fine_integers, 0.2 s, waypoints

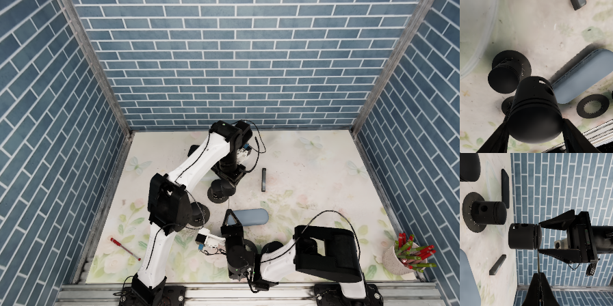R 223 61 149, 99 13 -1, 1 6 100, 2. L 345 64 164, 3 -1 -100, -64 -77 -1, 56. Camera -130 62 889, 64 0 -77, -1 -100 0
22298,6123,14940,11108,13368,12524,180,34529,6369,16403,-29529,10605,-464,5613

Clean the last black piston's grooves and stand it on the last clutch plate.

24025,5787,14822,12051,12111,11924,0,33833,6594,16279,-28823,12542,251,1500
